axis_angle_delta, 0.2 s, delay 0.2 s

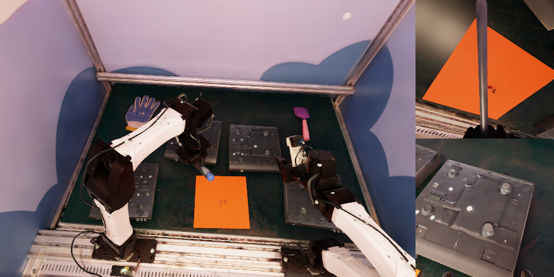R 302 -213 151, 78 29 -56, 35 -93 2, 50. L 260 82 147, -17 -24 -96, 63 -78 8, 18. Camera -92 43 851, 55 2 -84, 6 -100 2

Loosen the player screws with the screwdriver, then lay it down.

right position: -3.7 5.5 1.9; rotation: -0.11 0.21 0.97 7.1; gripper: 5.0
left position: 0.1 -2.4 -0.8; rotation: -0.38 0.71 0.59 16.4; gripper: 0.0
